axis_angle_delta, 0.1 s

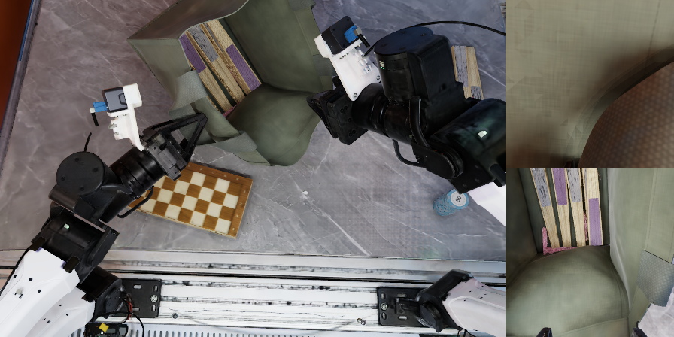R 294 -73 279, 55 50 -67, 65 -76 -3, 49. L 256 119 252, 72 -70 -2, -43 -47 77, 18. Camera -2 22 817, 31 2 -95, 3 -100 -1

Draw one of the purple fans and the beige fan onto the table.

right position: 0.7 4.6 0.2; rotation: 0.67 -0.61 0.43 7.5; gripper: 4.8
left position: 0.0 0.0 0.0; gripper: 0.0
